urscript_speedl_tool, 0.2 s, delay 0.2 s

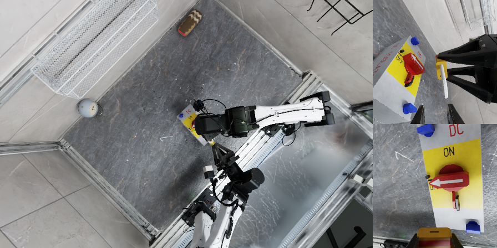R 72 732 27, -33 94 -11, 79 33 52, 31. L 122 741 -43, -56 19 81, 25 -89 39, 24. Camera 928, 0 100 7, 100 0 0

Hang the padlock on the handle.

speedl(in_tool([-0.008, 0.007, 0.002, -0.03, -0.05, -0.58]), a=5) # right
rq_move(255) # right
speedl(in_tool([-0.018, -0.047, -0.031, 0.11, -0.12, 1.30]), a=5) # left
rq_move(192) # left
